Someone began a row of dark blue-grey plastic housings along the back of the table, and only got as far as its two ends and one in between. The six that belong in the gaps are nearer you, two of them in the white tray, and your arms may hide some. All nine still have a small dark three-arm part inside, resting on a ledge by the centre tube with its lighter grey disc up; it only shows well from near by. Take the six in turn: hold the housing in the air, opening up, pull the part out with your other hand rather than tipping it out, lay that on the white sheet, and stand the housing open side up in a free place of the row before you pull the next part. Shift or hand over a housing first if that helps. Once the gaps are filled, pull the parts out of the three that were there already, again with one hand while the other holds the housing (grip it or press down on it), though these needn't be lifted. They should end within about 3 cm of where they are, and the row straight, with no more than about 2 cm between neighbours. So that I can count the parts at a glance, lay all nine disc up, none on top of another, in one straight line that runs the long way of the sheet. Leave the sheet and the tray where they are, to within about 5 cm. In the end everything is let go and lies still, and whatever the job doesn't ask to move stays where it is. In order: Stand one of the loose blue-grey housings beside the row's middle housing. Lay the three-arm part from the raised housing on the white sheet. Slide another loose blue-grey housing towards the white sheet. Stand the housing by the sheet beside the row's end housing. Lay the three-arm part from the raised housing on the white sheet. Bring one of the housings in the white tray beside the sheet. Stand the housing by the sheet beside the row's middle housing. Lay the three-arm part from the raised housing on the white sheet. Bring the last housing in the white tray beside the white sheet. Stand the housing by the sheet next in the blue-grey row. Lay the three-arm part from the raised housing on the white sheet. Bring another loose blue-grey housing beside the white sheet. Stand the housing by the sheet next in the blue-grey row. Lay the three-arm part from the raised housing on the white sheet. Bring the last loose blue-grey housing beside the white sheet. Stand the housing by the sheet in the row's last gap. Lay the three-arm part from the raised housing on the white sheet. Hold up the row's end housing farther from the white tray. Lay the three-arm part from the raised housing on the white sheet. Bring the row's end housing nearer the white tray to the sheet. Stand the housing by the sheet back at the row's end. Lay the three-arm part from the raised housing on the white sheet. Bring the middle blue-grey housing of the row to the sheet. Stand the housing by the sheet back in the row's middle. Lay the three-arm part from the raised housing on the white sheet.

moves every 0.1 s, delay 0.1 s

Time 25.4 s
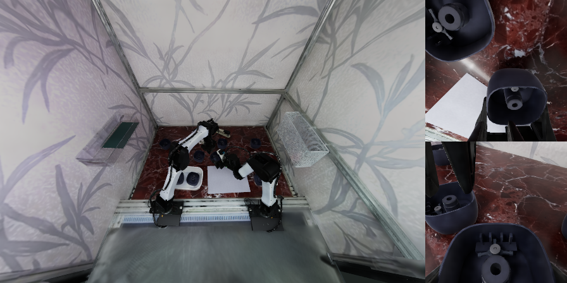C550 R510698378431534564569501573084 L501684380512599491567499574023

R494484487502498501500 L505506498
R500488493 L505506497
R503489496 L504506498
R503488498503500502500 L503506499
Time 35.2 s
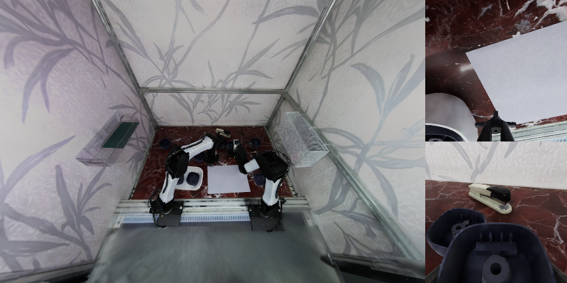C550 R547693403486528595599499515084 L502693354498598483594496467010

R517511510497510500500 L501518476508571500500
R511509504497506500500 L502518476508570500500
R508509500496504500500 L503520477508565500500
R507508500496504499500 L504521479507559500500
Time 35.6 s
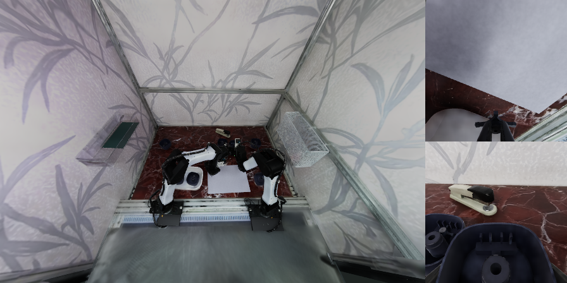C550 R551694407493528596600500507084 L501698340490599488551495414010

R507508500496504499500 L504523487507544500500
R507508500496504499500 L503524494507531500500
R507508500496503499500 L502523503506517500500
R506507499497503499500 L501520508506508501500
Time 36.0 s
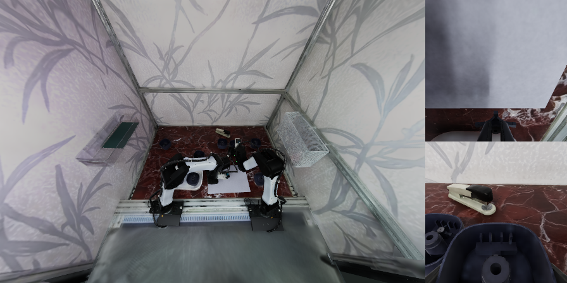C550 R551695407494529596600500506084 L501705331487599493511495401010

R505505500 L502515511506504501500
R503503500 L500514510505502502500
R501502500 L498513508504502503500
L496513507504502504500
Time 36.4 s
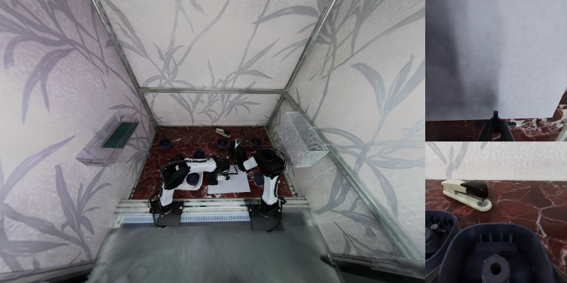C550 R552696407497531595600499504084 L502708331489599495507496400010

L496512507503502504500
L496511507503502505500
L497510507503501505500
L497510507503501505500
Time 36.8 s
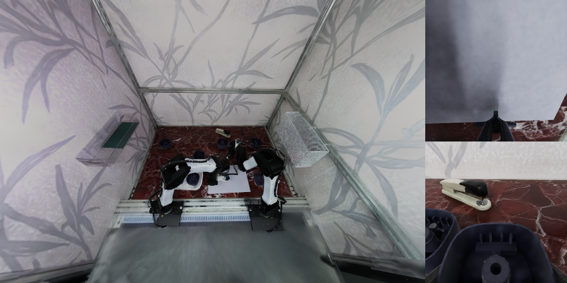C550 R553697407497531595600499504084 L502709331489599496506496400010

L497510507503501505500
L497510507503501505500
L498508507503501504500
L500504506503501502500
L502500505
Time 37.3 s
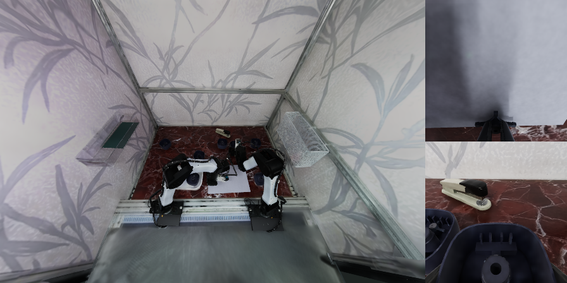C550 R553697407497531595600499504084 L500711332485599497506498400010

L503499503
L502500501
L501500500
hold
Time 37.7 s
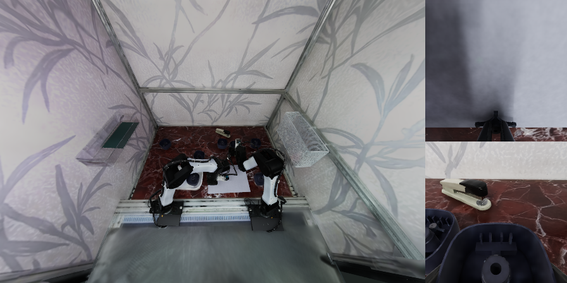C550 R553697407497531595600499504084 L501711333485599499506500400010

hold
L500500499499500500529
L500500499499500500529
R500499500 L500500499499500500517
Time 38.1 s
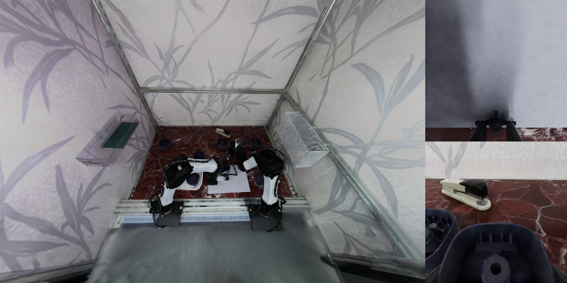C550 R553697407497531595600499504084 L501711333485599499505500400029

hold
R499500503 L497494498499498501500
R499502505 L494488497498497501500
R498506512500499501500 L492478500498487501500
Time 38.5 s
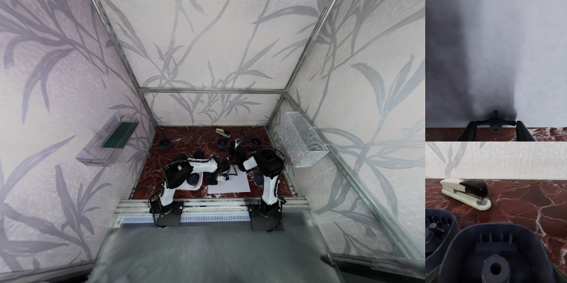C550 R553697407497531595600499504084 L501711333485599499505500400038

R498509517 L490469503498477500500
R499510521 L487462515501459498500
R498510522499498500500 L484457524502444496500
R497507521 L481458533504433495500
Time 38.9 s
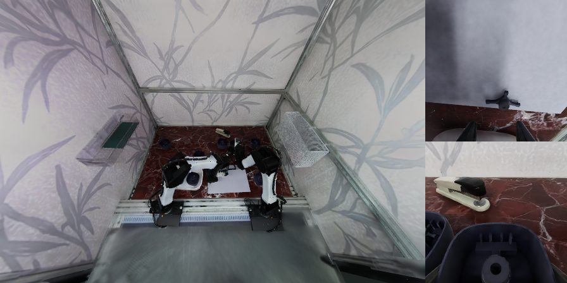C550 R553701412498532595600499503084 L499705337484599495528500404038

R497506519500498500500 L481461537505427494500
R498508514 L481468538506425494500
R499511509 L481473538506424495500
R499509505 L481480538507423496500
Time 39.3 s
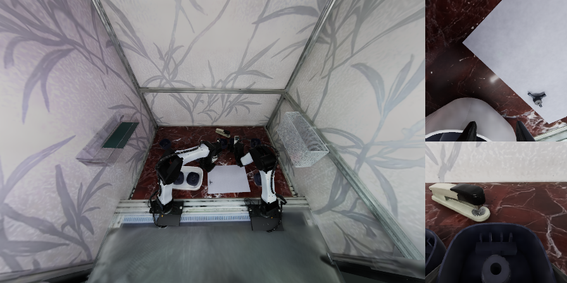C550 R552702419497530595600500503084 L493696350493600494583502444038

R499506502 L481484539508423496500
R498504501 L479489538508423498500
R498504500 L479492540509423500500
R499504500 L478494541508423502500
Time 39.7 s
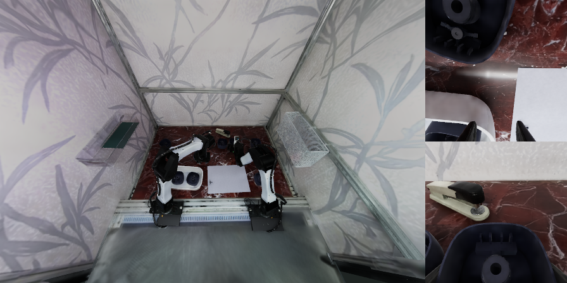C550 R552703420497530595600500503084 L486692362499600498599502515038

R499504500 L476498542507424504500
R499504500 L476501538505431505500
R499503500 L476501533503437506500
R500503499 L481499525502455505500
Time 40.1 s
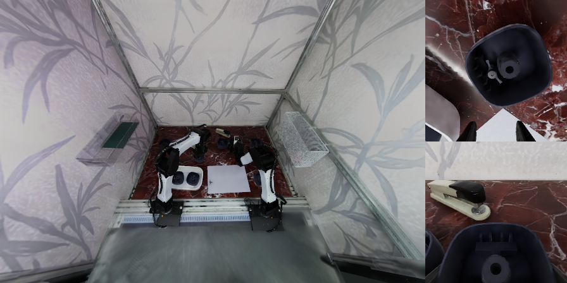C550 R552703420496531595600500504084 L482691376497600503566500575038

R500502499 L485499518502470504500
L488499508501483504500
L490499502500490503500
L491500499499494503500
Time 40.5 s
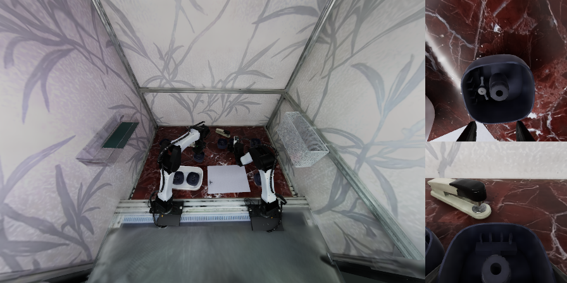C550 R552704420496532595600499504084 L479691383494600504542499591038

L492500499499495503500
L492500500499496502500
L492500500500497502500
L493500500500497502500
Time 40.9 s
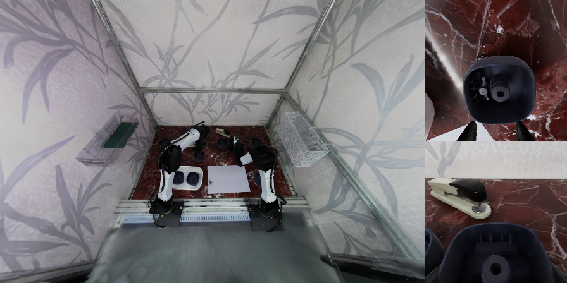C550 R552704420496532595600499504084 L479691383494600503539499592038

L495500499
L497500498
L498500498
hold
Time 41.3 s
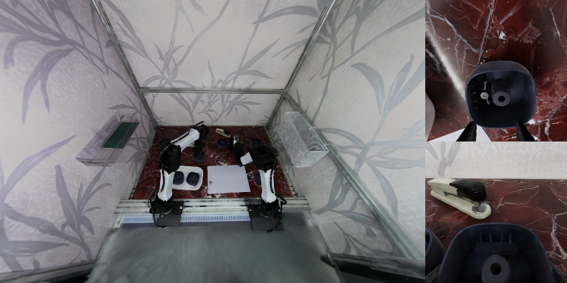C550 R552704420496532595600499504084 L477691383492600503537500593038

hold
R500501500500501500514
R501501500500501500506
R500500500
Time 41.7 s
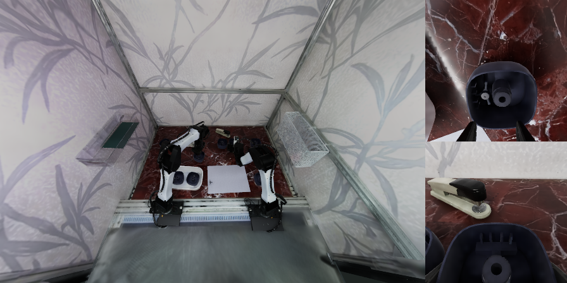C550 R552704420496532595600499504089 L477691383492600503537500593038

hold
R499497499 L503501503
R497494497501500501500 L505504505501501499500
R497490493 L507510508
R499486488502501501500 L509516510502501499500
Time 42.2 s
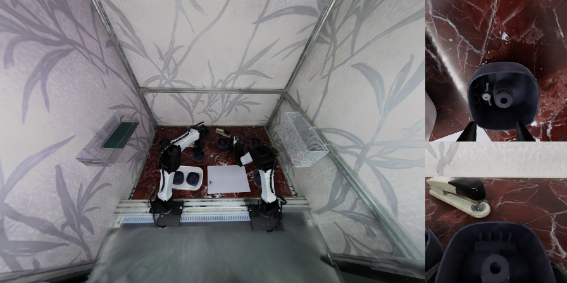C550 R552704420496532595600499504091 L477692382492600503537500593038

R500483478 L508523511
R500479471503501502500 L506527510
R499477468503500502500 L503527506
R499477468504500502500 L502524505
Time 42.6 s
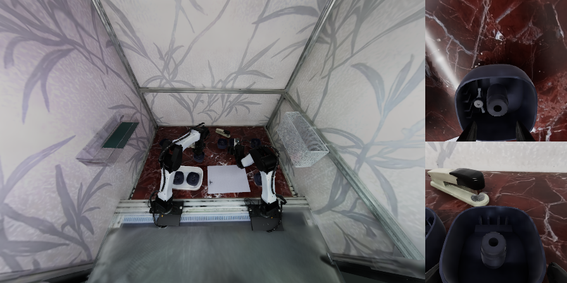C550 R553704413497535594600498504091 L478696384492600503537500593038

R499479475504500503500 L502519504500501500500
R498480481505500503500 L502516505
R498482490505501503500 L502514504
R498484495505501503500 L501512502
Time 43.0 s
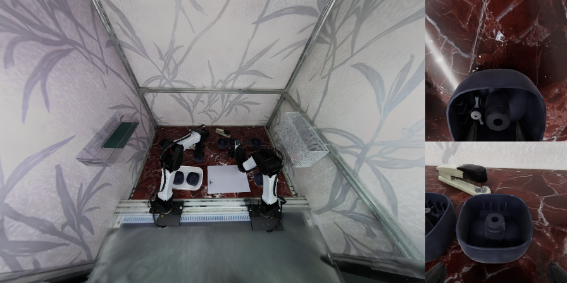C550 R553702405497536593600497505091 L478701384492600503536500593038

R498484497505501503500 L501510502
R498485498504500503500 L501508502
R498485498504500503500 L501507503
R498485498504500503500 L501507502
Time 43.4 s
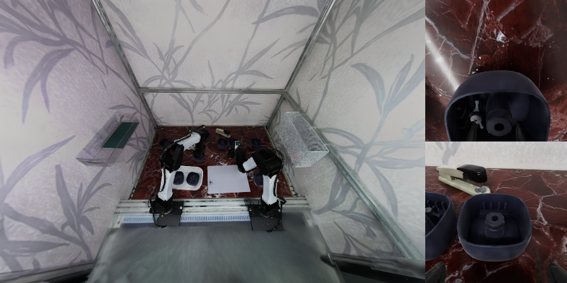C550 R553702405497535594600497504091 L478702384492600503536500593038

R498487498504500503500 L501506502
R498492499503500502500 L501505501
R500497499 L500502500
hold
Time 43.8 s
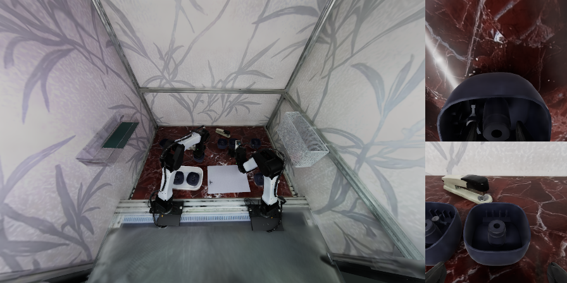C550 R552698404496532595600499504091 L478703384492600503537500593038

hold
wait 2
R500500500500500500494 L500499500499499500494
R500500500500500500494 L500499500499499500494
R500500500500500500492 L500499500499499500487
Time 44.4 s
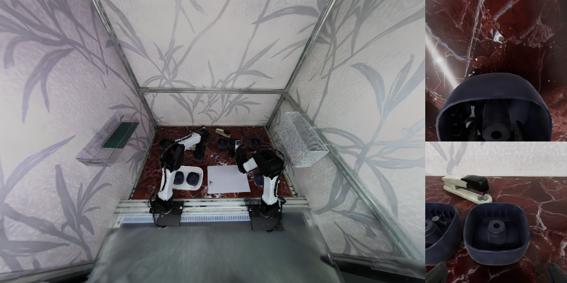C550 R552698404496532595600500504087 L478703384492600503537500593034

R500500500500500500494 L500499500500499500487
L501499501500500500487
L501499500500500500487
L501499501500500500494
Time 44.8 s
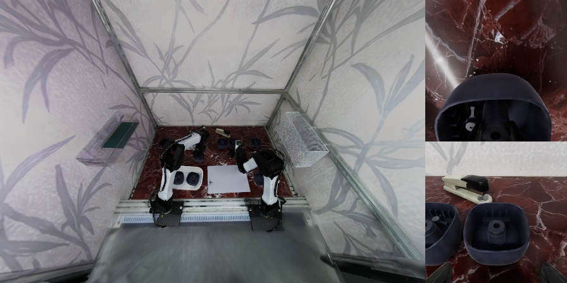C550 R552698404496532595600500504080 L478704384492600503537500593025

L501499501500500500494
R491497495501495500500 L501496500500502500494
R481494490502490500500 L501492499499504500504
R461495476502481500500 L503488499500514500500
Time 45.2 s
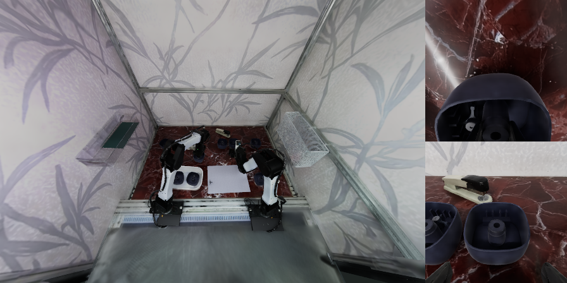C550 R552698403496531595600500505080 L478703384491600502537501593025

R444497465502473500500 L506485500500524499500
R431500453501466500500 L509487499501539499500
R425501447501462499500 L512486499502551498500
R424500444501461499500 L515486498503560498500
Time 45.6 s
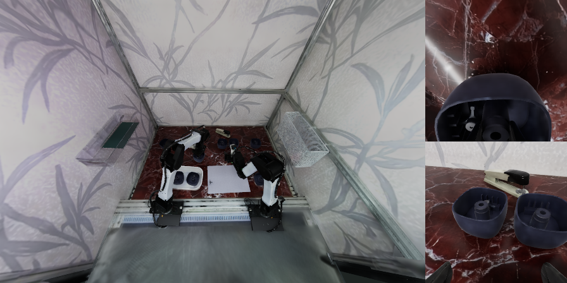C550 R537698392473531591596501529080 L478702384491600502557504582025

R424500443501461499500 L518486496503566497500
R430500446501464500500 L519485495503567496500
R437501449501467499500 L519484496503568495500
R454502462501475499500 L519485496503568495500
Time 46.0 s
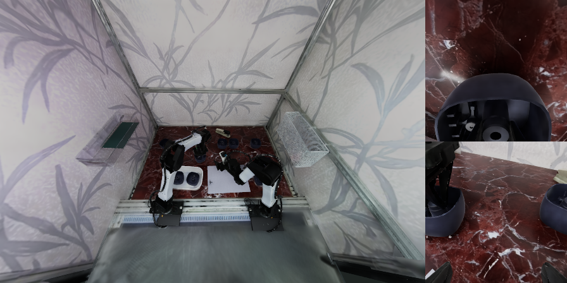C550 R514698374442531575579501561080 L481702382493600504593505536025

R467503473500482499500 L519485495503568495500
R482502487500490499500 L520485494503567494500
R489502494500494499500 L521485495503566494500
R493502498501496499500 L520485496504559493500
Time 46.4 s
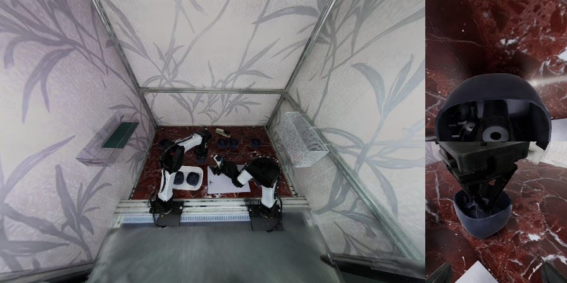C550 R505698366431531565569501573080 L483702380497600503597504474025

R493502499501496499500 L519487498504552493500
R494502499500496499500 L517490500505537493500
R493502499500496499500 L515493501505524493500
R494502499500497499500 L514496501505513494500
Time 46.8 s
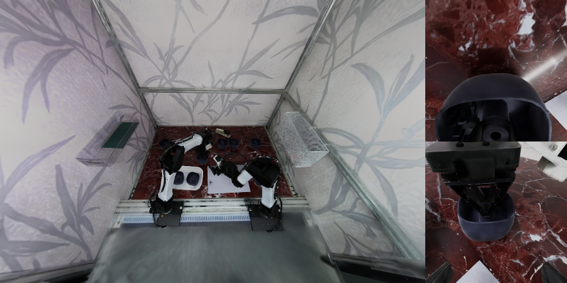C550 R505698366430531564568501573080 L485702379500600502576502435025

R496503500 L512498501505507494500
R499506499 L512497501504504494500
R500507499 L511498501504503494500
R501507499 L511499500503503494500
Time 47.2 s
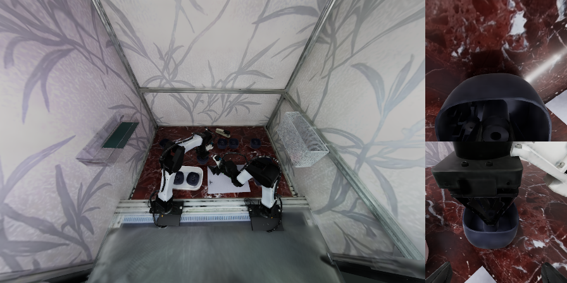C550 R503697366428530563566500575080 L485703379500600503572502431025

R501507499 L510500500503502495500
R501505500 L510500500503502495500
R501503500 L510500499502502495500
L510500499502502495500
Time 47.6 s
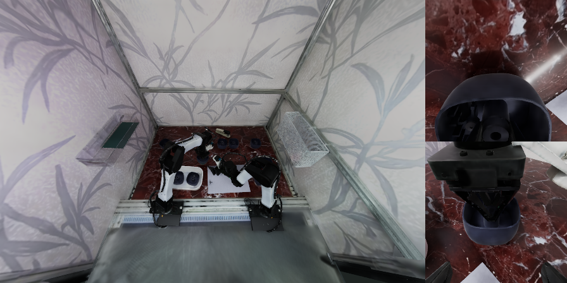C550 R503698366429531563566500575080 L485703379501600503572502430025

L510500499502502495500
L510500500502502495500
L510500500502502495500
L510500500502502495500
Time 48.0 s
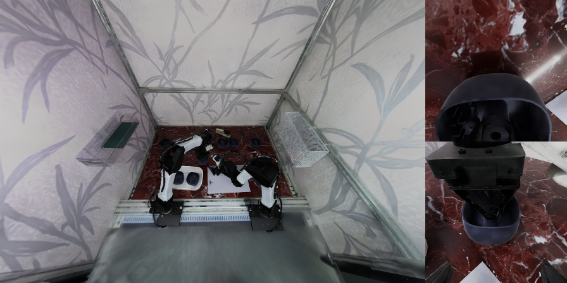C550 R503699366429532563566500575080 L485703379501600504572502430025

L510500500502502495500
L510500500502502495500
L510500500502502496500
L510500500502502496500
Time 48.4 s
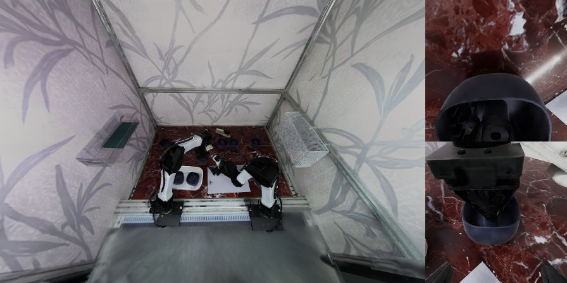C550 R503699366429532563566500575080 L485703379501600504572502430025

R500500500500500500514 L510500500502502496514
R500499500500500500514 L510499500502502496514
R500499500500500500508 L509498500501502496509
L506496502501501497500
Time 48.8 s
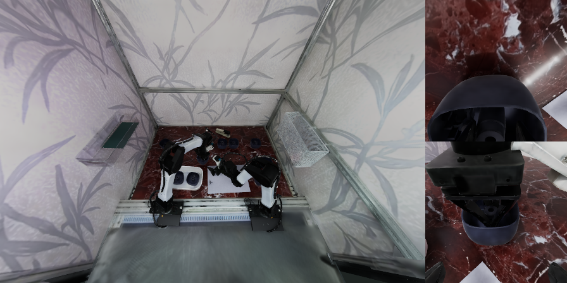C550 R503699366429532563566500575093 L487704378502600504571501430038

L501491499
R500500500 L497487495498499500500
R494501503 L493477494497495501500
R489503505 L489466494496490503500
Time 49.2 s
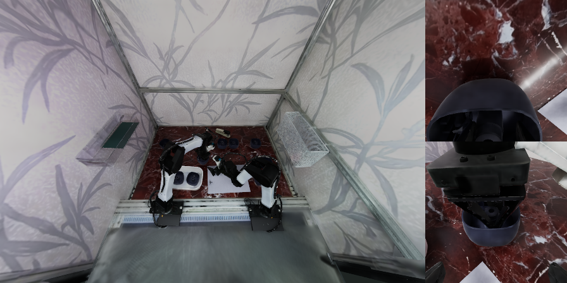C550 R503698366429532563566500575093 L488704378504600504571500429038

R484504507500499500500 L484459498497476503500
R483505507 L479457501497464504500
R490504505 L469465501495448505500
R495503502 L460473502492437506500
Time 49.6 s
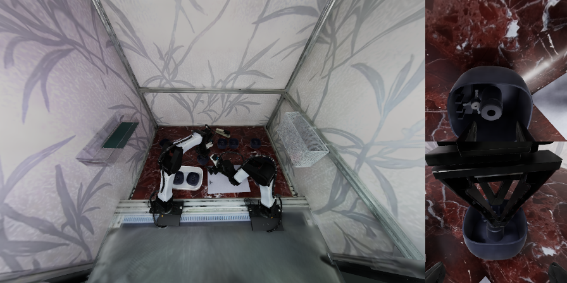C550 R498699368427531562565500576093 L487695378503600502583498444038

R500503500 L456479501490431506500
R501503500 L457482501488429505500
R501503500 L459486501487430503500
R501502500 L460490500486430501500
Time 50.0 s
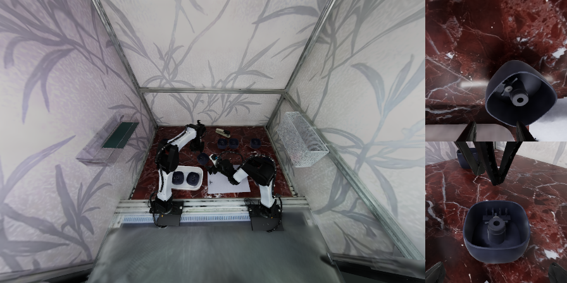C550 R498699368427531561565500576093 L476688382503600498600497504038

L462495500486437500500
L464497500487442499500
L472498500490459500500
L478499498492472501500
